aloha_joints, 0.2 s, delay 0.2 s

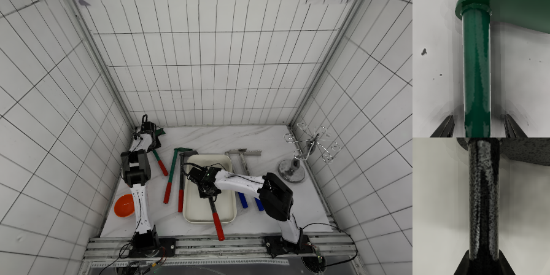R joints 60 119 91 -55 8 47, 231 47 46, 17 2 -98, 20 -98 2, 21. L joints 7 141 115 -42 -10 -21, 554 407 14, 36 21 -91, 50 -86 0, 50. Camera -106 59 896, 64 -1 -77, -2 -100 -1
[0.129, 2.456, 2.011, -0.726, -0.172, -0.363, 0.54, 1.047, 2.073, 1.588, -0.968, 0.132, 0.829, 0.23]

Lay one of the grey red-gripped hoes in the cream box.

[0.129, 2.459, 2.011, -0.739, -0.170, -0.363, 0.50, 1.046, 2.078, 1.602, -0.978, 0.133, 0.829, 0.00]
